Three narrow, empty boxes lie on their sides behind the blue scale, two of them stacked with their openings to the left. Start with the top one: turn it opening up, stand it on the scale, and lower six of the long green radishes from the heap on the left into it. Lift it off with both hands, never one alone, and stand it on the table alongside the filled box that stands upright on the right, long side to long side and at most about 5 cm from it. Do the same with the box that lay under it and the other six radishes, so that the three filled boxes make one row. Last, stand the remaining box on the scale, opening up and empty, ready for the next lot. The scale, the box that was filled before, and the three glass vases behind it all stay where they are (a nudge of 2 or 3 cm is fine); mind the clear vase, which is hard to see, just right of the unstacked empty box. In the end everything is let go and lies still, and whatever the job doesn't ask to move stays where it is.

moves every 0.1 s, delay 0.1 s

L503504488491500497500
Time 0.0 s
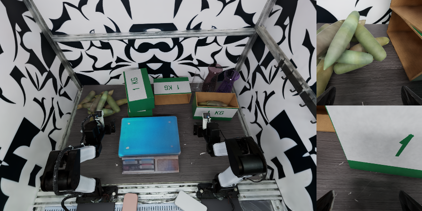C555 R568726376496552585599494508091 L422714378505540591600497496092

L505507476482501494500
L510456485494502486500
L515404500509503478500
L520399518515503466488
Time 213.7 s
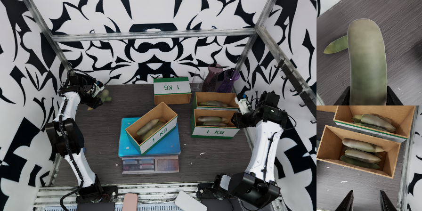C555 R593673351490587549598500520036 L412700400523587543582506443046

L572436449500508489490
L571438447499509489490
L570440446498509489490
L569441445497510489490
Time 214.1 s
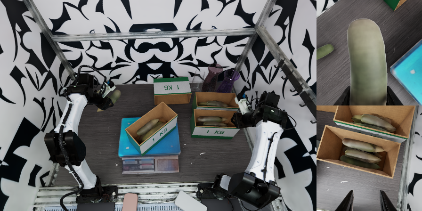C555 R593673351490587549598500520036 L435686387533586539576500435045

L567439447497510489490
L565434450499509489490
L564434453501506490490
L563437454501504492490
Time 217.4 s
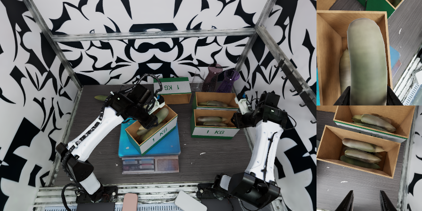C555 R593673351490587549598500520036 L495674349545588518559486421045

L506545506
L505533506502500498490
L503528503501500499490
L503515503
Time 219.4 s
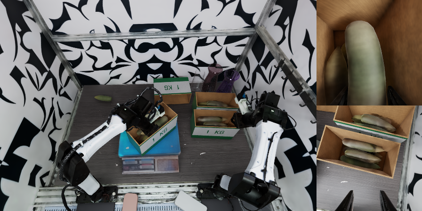C555 R593673351490587549598500520036 L496691350545587518559486420052

L498502498
L498502498
L490494489494499505500
L482487480490499509500
L484460485492498507500
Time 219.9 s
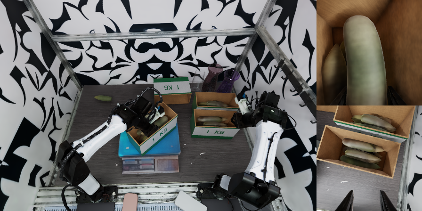C555 R593673351490587549598500520036 L495692349544588516559485421052

L490435493496496503500
L494420514503488496500
L494419528507481492500
L473457537503469496500
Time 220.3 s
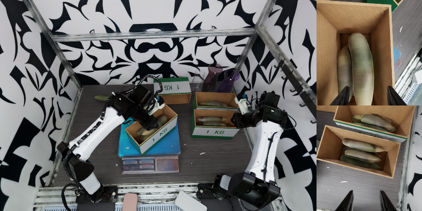C555 R593673351490587549598500520036 L495674349543589516561484422052

L454491542498460500500
L441516544494454502506
L440516546496451500506
L443506550502451497506
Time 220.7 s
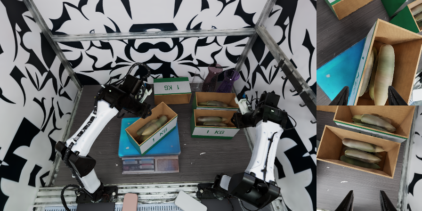C555 R593673351490587549598500520036 L483669362536589529585482451056

L444499553506451496500
L443498554508450495500
L442501555508450495500
L441508556508450496500
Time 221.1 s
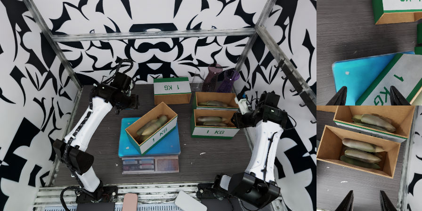C555 R593673351490587549598500520036 L466674376520589541598480496060

L441514557507450496500
L441521558507450496500
L439524557508450496500
L437525556510449497500
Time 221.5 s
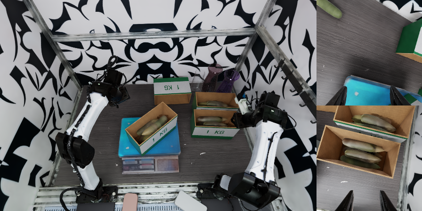C555 R593673351490587549598500520036 L448681391501588548588476541060

L436524554511449497500
L436524553511451498500
L437522553511452499500
L443516550512458500500
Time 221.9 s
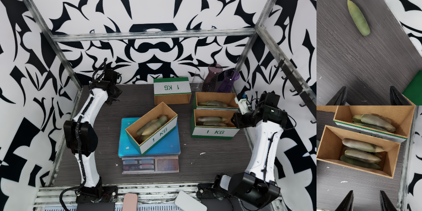C555 R593673351490587549598500520036 L430695406481587545559474576060

L448513546512463501500
L461506534510473502500
L470499526509480502500
L481493513506488503500
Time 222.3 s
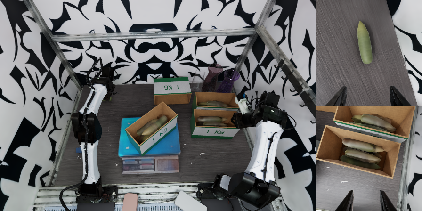C555 R593673351490587549598500520036 L418704419469585543533468588060

L487489505504492503500
L489489500502494504500
L489491500502495504500
L490493499501496504500
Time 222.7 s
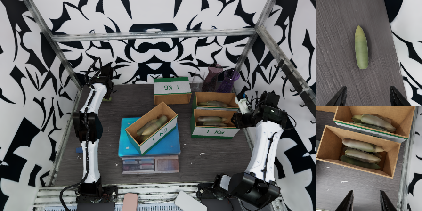C555 R593673351490587549598500520036 L416703422467583544526463589060

L490494499501496504500
L491494499501497504500
L493495500501498503500
L495497500
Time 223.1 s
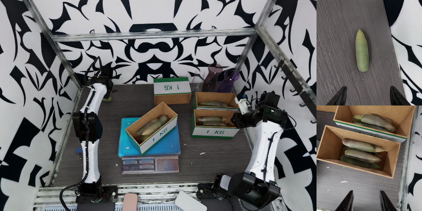C555 R593673351490587549598500520036 L414703422464582544525464590060

L498497500
hold
hold
L501499500
